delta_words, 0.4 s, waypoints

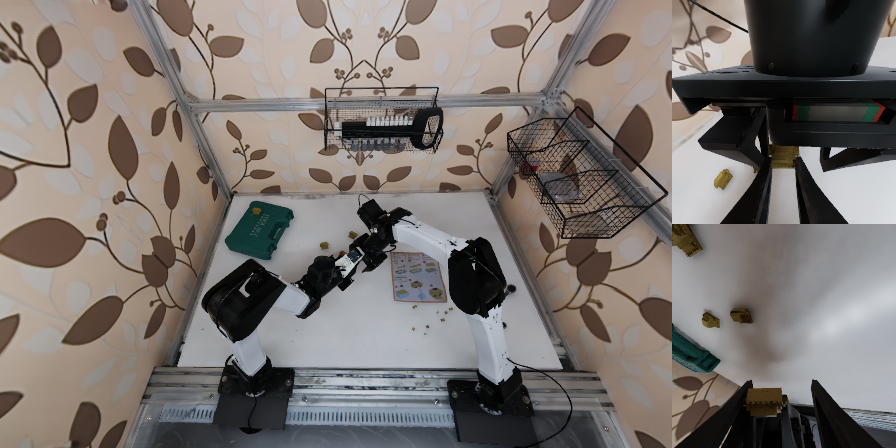R 44 794 483, -42 91 1, 62 30 -73, 60. L 27 783 480, 60 37 71, 64 32 -70, 25. Camera 881, -3 78 63, 100 4 0

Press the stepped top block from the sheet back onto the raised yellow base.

R right 36 up 40 away 8 tipaway 1 open 1 L left 37 down 17 away 2 tipnear 3 ccw 2 tipleft 2 close 25
